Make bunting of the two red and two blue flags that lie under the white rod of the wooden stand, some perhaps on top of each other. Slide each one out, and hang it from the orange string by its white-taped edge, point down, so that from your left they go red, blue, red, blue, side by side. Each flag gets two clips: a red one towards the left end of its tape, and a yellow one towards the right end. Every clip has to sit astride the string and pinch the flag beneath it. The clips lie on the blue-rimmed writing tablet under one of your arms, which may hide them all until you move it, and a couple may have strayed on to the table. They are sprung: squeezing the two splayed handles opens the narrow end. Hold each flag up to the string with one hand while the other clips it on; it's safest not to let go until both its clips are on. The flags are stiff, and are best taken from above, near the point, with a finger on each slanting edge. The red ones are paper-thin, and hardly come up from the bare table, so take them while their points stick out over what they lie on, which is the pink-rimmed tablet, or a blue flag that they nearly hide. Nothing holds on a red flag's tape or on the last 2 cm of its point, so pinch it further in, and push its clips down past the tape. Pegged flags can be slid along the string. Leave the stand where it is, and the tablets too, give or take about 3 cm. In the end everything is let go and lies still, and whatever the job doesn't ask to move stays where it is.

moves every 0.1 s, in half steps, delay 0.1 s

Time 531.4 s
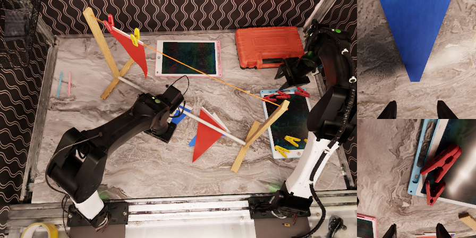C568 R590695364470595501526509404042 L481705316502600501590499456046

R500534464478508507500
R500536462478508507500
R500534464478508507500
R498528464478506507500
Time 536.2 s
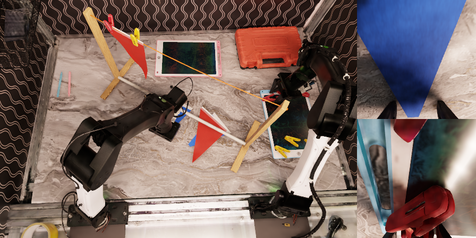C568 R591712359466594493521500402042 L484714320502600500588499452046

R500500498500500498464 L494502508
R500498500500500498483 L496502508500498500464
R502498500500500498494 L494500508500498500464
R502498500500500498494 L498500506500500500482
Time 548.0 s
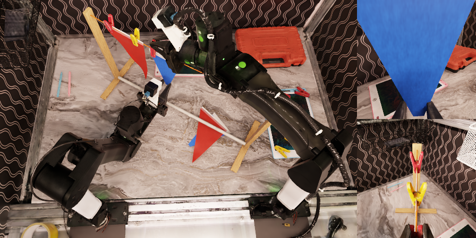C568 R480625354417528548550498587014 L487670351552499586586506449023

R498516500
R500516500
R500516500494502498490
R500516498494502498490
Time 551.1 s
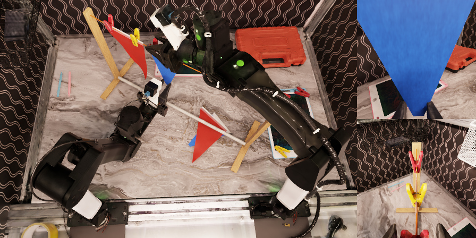C568 R479625355417530548550500586042 L487670351552498586586506449023

R504498496
R502500496
R500504498
R500510500
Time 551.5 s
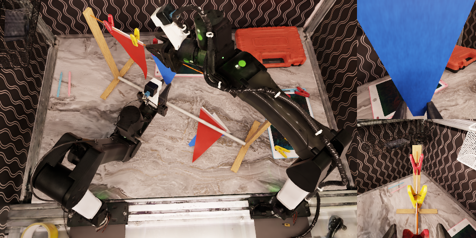C568 R480623354417529548550500586042 L487670351552498586586506449023

R500512502
R500512500
R500508500
R500506500
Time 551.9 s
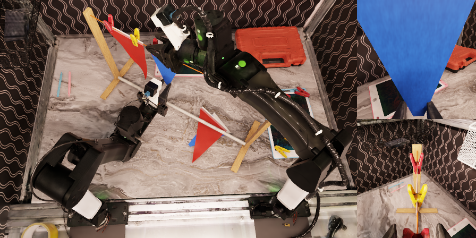C568 R480624354417530548550500586042 L487670351552498586586506449023

hold
hold
R524472491496502500500
R549442480494504500500
R573432479486512503500
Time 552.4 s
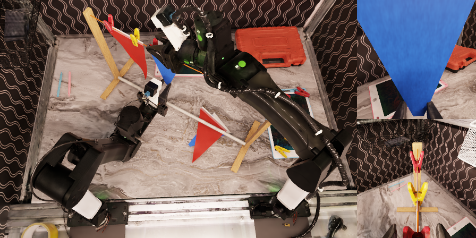C568 R480625354418531548550501586042 L487670351552498586586506449023

R589426484480518509500
R597452490469526513500
R592484498459530512500
R588512504453534512500
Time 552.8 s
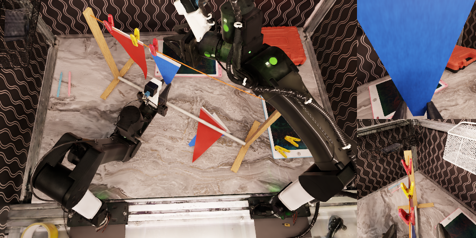C568 R494613352421530553558509581042 L487670351552498586586506449023

R588530506449536512500
R590538506447538512500
R592536504449538512500
R594534500451540514500
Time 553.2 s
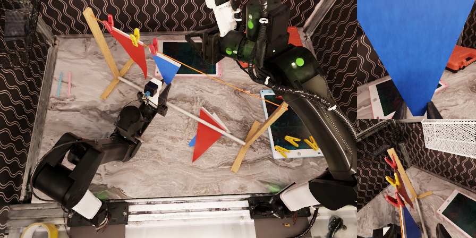C568 R507614352427536558568529567042 L487670351552498586586506449023

R594534498453540516500
R592538494453542516500
R590538494453542516500
R586542492455542516500
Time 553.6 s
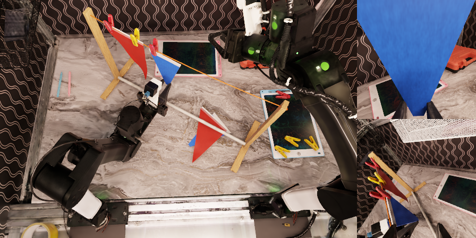C568 R522616352435543563576547546042 L487670351552498586586506449023

R587546490455542516500
R587550488455542516500
R585550486455544516500
R583552482455544518500
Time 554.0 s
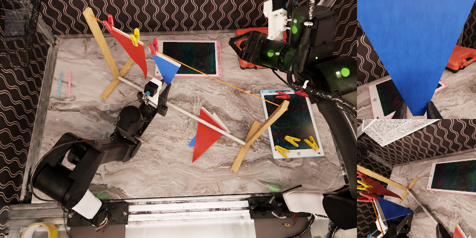C568 R537621350445551567577562516042 L487670351552498586586506449023

R581554480457544518500
R581556476457544518500
R577558475457542518500
R573560473457542518500
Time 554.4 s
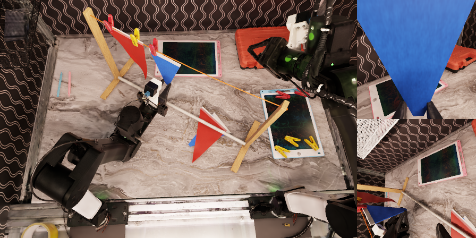C568 R548626348453557567572569492042 L487670351552498586586506449023

R571564471459542518500
R568566467459542518500
R566566463459542518500
R564566463459542520500
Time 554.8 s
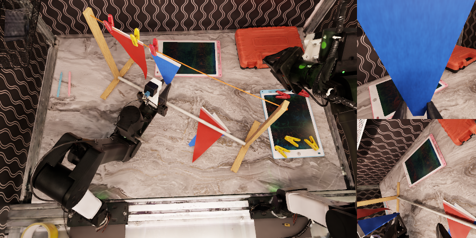C568 R559635344462565565561571465042 L487670351552498586586506449023

R562568461459542520500
R556572459459542520500
R552572454459542522500
R550574452461542522500
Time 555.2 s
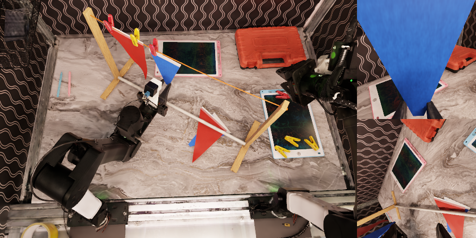C568 R569644339469573561544568441042 L487670351551498586586506449023

R550574452461542522500
R546574450461542522500
R542574450461540522500
R539576446461542522505
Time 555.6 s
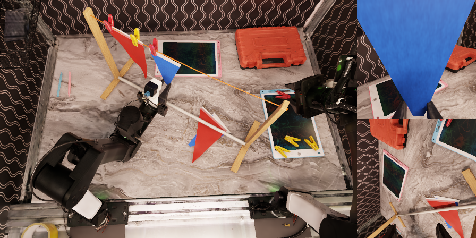C568 R578654333474580555523560424042 L487670351552498586586506449023

R537576444461542522505
R535576442461542522500
R533576441461542522500
R529578439461542522500
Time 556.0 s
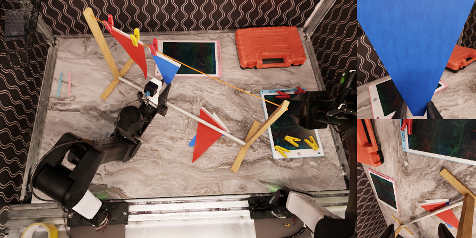C568 R586667325477586546497546411047 L487670351551498586586506449023

R527576437461542522500
R523574435461542522500
R521574433461542522500
R517574431461542522500
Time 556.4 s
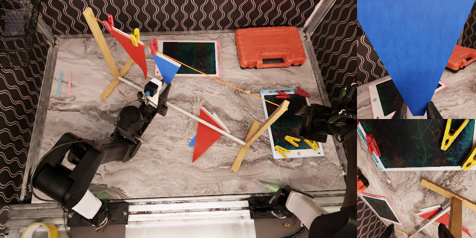C568 R591677318478590538476533409047 L487670351551498586586506449023

R515572431461542522500
R511566432463540522500
R507558438465536520500
R502550446469532519500
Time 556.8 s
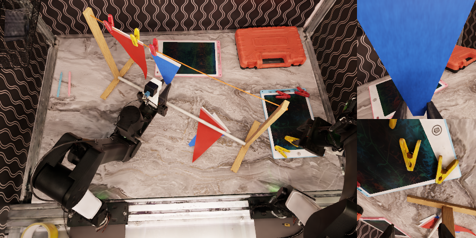C568 R595689309476593529453515413047 L487670351551498586586506449023

R498544460475522515500
R497542470479516511500
R495538476482510509500
R497534478484508507500
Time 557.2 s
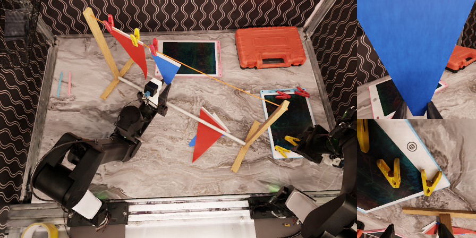C568 R595693306475593526445509417047 L487670351551498586586506449023

R497530478484508507500
R497528478484508507500
R497528478484506507500
R497530476484506507500
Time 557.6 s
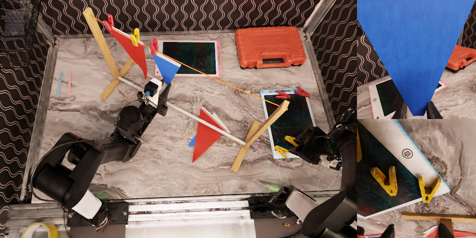C568 R596697305475593526443507418047 L487670351551498586586506449023

R495524476484506507500
R495518478486504507500
R495512480486504505500
R493512480486504507500
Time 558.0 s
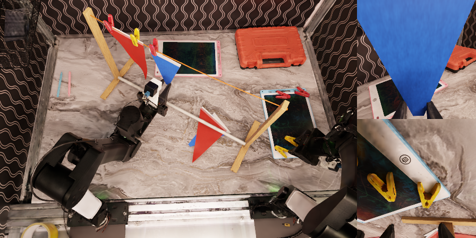C568 R596698305475593526442507419047 L487670351551498586586506449023

R491512478486504507500
R491512478484502507500
R491510478486502507500
R493506482490502506500
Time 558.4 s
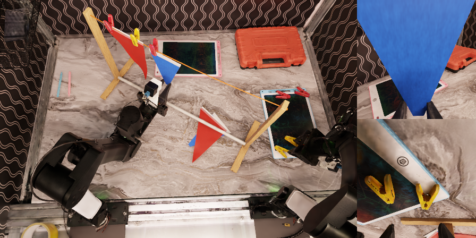C568 R596700304473593523442503419047 L487670351551498586586506449023

R497502488494502502500
R496500494
R498500496
hold
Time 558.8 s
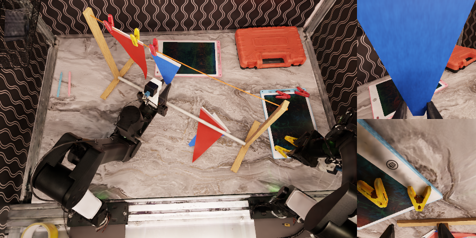C568 R595700303472594521441500419047 L487670351551498586586506449023

hold
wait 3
R502518500502498500500
R500534500
R500544502502494500500
